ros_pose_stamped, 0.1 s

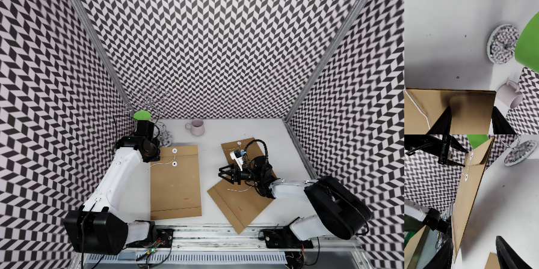R 250 -20 142, 14 98 -13, 73 -19 -66, 50. L 335 302 189, 43 5 -90, 90 8 44, 47. Camera -42 66 798, 63 1 -78, 0 -100 -1
right_pose: {position: {x: 0.2503, y: -0.0198, z: 0.1418}, orientation: {x: -0.706, y: -0.261, z: -0.311, w: 0.580}}
right_gripper: {position: 0.0504}
left_pose: {position: {x: 0.3351, y: 0.3021, z: 0.1889}, orientation: {x: 0.657, y: 0.720, z: 0.169, w: 0.147}}
left_gripper: {position: 0.0474}

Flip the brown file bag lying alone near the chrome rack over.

right_pose: {position: {x: 0.2420, y: -0.0132, z: 0.1533}, orientation: {x: -0.687, y: -0.278, z: -0.297, w: 0.602}}
right_gripper: {position: 0.0499}
left_pose: {position: {x: 0.3487, y: 0.2417, z: 0.2509}, orientation: {x: 0.680, y: 0.638, z: 0.247, w: 0.262}}
left_gripper: {position: 0.0399}
